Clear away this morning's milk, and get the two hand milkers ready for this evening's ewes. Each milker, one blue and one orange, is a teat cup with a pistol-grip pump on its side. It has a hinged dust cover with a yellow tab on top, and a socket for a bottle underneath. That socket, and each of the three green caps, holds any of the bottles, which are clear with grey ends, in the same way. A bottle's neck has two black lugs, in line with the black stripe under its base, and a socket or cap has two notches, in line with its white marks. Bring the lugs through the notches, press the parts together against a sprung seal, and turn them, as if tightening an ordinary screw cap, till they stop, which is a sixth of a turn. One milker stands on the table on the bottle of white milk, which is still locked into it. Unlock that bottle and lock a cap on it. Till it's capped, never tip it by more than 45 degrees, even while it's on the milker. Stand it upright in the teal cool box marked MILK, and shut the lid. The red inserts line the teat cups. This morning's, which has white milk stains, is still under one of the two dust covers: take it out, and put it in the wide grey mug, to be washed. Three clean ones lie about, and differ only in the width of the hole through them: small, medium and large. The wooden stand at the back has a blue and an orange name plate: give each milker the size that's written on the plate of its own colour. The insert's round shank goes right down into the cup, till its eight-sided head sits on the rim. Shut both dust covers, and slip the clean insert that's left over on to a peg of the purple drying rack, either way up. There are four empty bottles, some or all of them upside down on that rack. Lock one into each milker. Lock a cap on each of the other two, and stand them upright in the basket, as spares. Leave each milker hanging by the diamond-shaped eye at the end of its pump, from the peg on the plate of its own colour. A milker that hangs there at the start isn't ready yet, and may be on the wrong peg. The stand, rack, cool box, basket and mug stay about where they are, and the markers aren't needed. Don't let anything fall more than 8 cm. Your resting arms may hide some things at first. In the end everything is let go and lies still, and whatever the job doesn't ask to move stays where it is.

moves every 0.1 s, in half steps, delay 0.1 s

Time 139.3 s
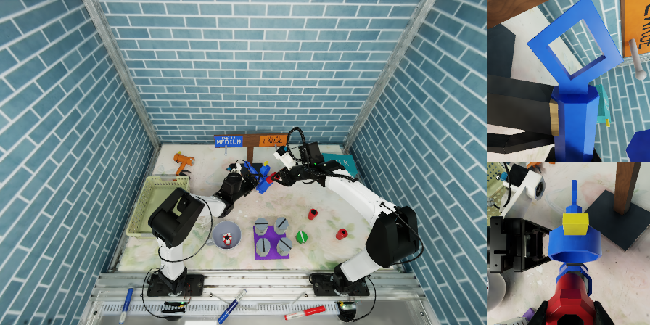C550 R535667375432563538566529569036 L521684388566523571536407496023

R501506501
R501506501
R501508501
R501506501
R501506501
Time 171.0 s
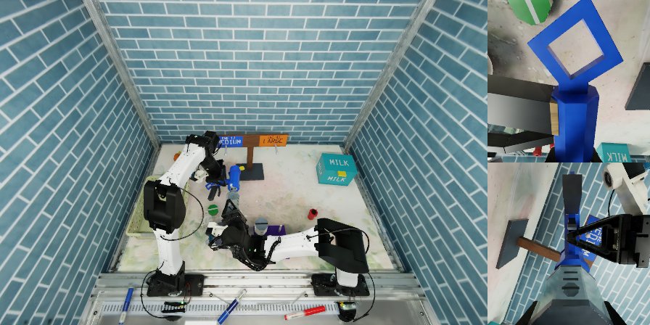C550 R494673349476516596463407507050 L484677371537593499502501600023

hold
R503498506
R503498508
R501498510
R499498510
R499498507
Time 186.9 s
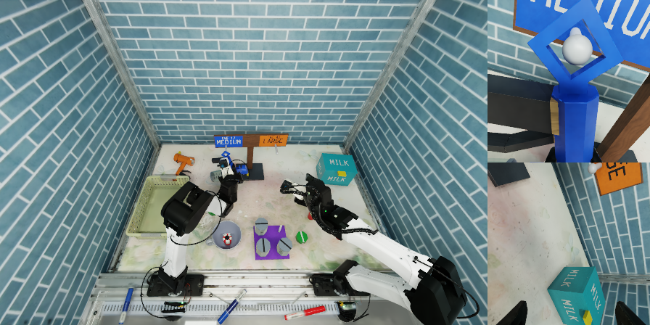C550 R566668369495541591537416540072 L488682406499508600595468503023

L499500516501500504490
L497498520
L496498518
L497500517501500501490
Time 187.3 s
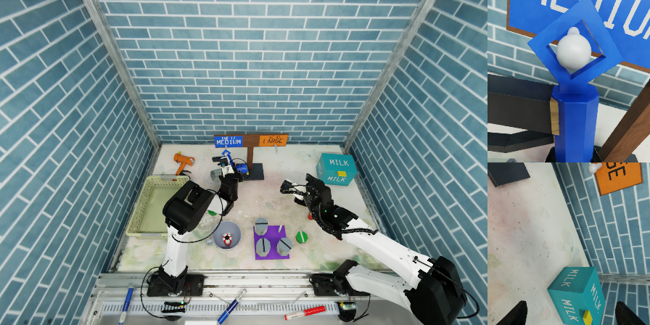C550 R566668369495541591537416540072 L488682408499507600595469503023

L497504514
L499508513
L497510508
L497508506
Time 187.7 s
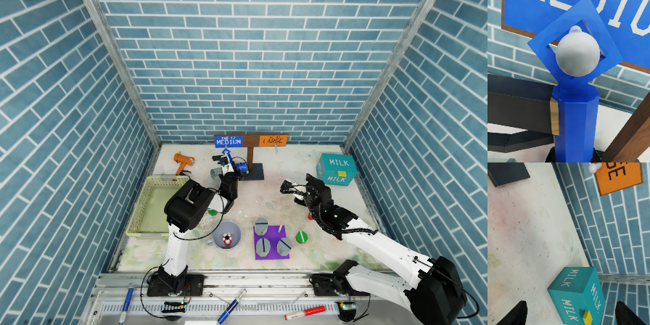C550 R566668369495541591537416540072 L488683410499507600595469503023

L497502503
hold
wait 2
L499502501501500501526
L499504501501500501526
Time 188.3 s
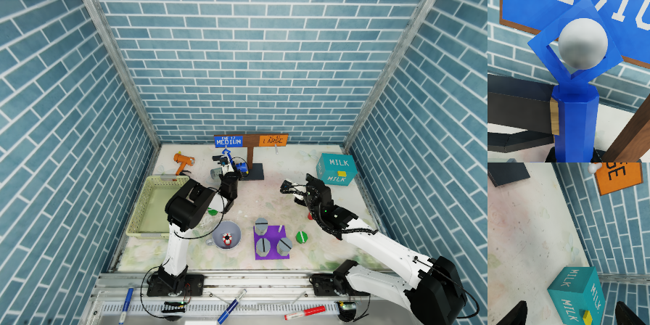C550 R566668369495541591537416540072 L488684411499507600595469503024

L497504500501500501523
L497518497494500503500
L499528490492500506500
L501530487490498504500
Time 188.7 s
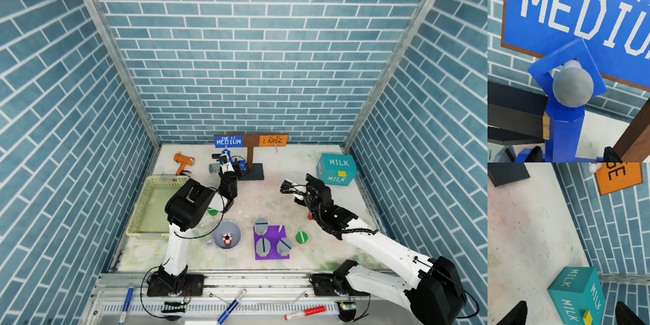C550 R566668369495541591537416540072 L488680412499502600594467502048

L501532470489498506500
L500532452487498507500
L496538436479502516500
L496536425472504523500
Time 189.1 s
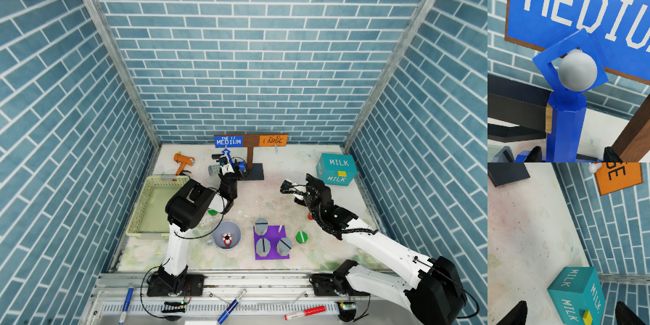C550 R566668369495541591537416540072 L488682409499503600595468502048

L484514434466506531500
L472508443459506538500
L460514449452506542500
L455526446445510547500
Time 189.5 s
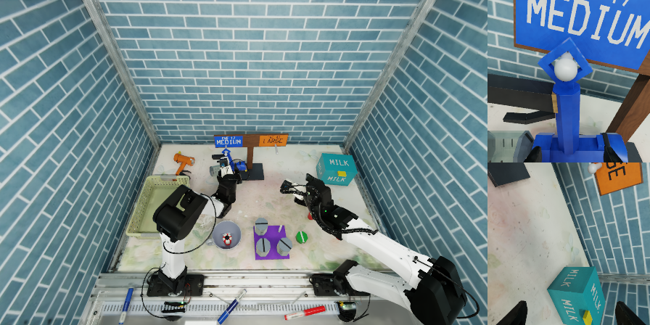C550 R566668369495541591537416540072 L487677402501511599597477501048

L446540443439512550500
L442544439438514551500
L443538438438516548500
L446528438438520545500
